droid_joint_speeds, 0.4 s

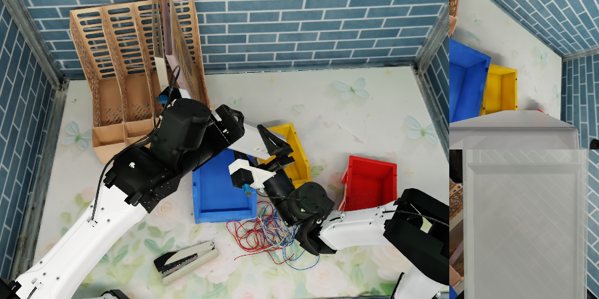R joints 53 98 37 78 24 -57, 322 13 261, 85 46 26, 13 -66 74, 69. L joints -40 73 81 -40 -6 -63, 303 70 331, 70 -46 -55, 11 -68 72, 88. Camera -138 77 979, 52 -1 -85, -4 -100 -1

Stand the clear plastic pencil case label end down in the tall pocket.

[-0.01, 0.00, 0.00, 0.00, 0.00, 0.00, 0.69, 0.01, 0.01, 0.01, -0.02, 0.01, 0.00, 0.48]
